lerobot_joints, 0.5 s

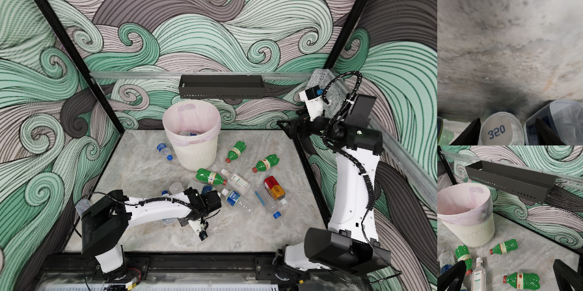R joints -20 88 106 -52 -50 -26, 392 -308 418, 77 53 -35, 57 -82 0, 94. L joints -60 107 68 -58 -23 82, 201 71 34, 30 28 -91, -58 81 6, 63. Camera -59 -63 801, 65 0 -76, 0 -100 0
{"right_j1.pos": -19.6, "right_j2.pos": 87.7, "right_j3.pos": 106.1, "right_j4.pos": -52.0, "right_j5.pos": -49.6, "right_j6.pos": -26.0, "right_grip.pos": 100, "left_j1.pos": -60.4, "left_j2.pos": 107.1, "left_j3.pos": 68.0, "left_j4.pos": -57.5, "left_j5.pos": -23.0, "left_j6.pos": 82.2, "left_grip.pos": 67}

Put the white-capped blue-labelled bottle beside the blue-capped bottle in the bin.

{"right_j1.pos": -19.6, "right_j2.pos": 87.7, "right_j3.pos": 106.1, "right_j4.pos": -52.0, "right_j5.pos": -49.6, "right_j6.pos": -26.0, "right_grip.pos": 100, "left_j1.pos": -60.3, "left_j2.pos": 107.9, "left_j3.pos": 67.3, "left_j4.pos": -53.7, "left_j5.pos": -24.6, "left_j6.pos": 81.1, "left_grip.pos": 68}
